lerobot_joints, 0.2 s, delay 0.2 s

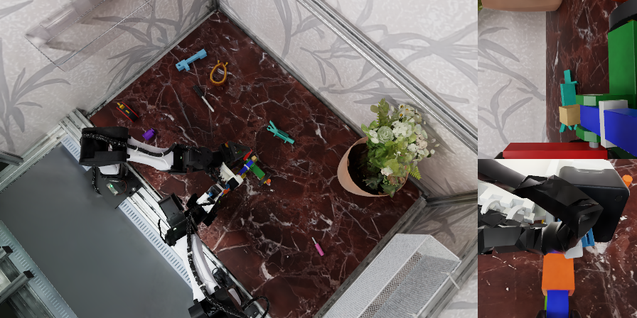R joints 77 90 55 -37 49 66, 195 -30 113, 78 2 -63, 4 -100 1, 14. L joints -43 101 40 42 -13 75, 363 10 112, 82 -47 -32, -37 0 -93, 62. Camera 179 -152 1166, 15 15 -98, 71 -70 0
{"right_j1.pos": 76.8, "right_j2.pos": 90.4, "right_j3.pos": 55.0, "right_j4.pos": -36.8, "right_j5.pos": 48.9, "right_j6.pos": 65.8, "right_grip.pos": 15, "left_j1.pos": -43.4, "left_j2.pos": 101.4, "left_j3.pos": 40.2, "left_j4.pos": 42.3, "left_j5.pos": -13.3, "left_j6.pos": 75.1, "left_grip.pos": 66}

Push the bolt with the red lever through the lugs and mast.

{"right_j1.pos": 76.8, "right_j2.pos": 90.4, "right_j3.pos": 55.0, "right_j4.pos": -36.8, "right_j5.pos": 48.9, "right_j6.pos": 65.8, "right_grip.pos": 0, "left_j1.pos": -44.3, "left_j2.pos": 101.9, "left_j3.pos": 41.4, "left_j4.pos": 41.4, "left_j5.pos": -13.9, "left_j6.pos": 74.3, "left_grip.pos": 22}
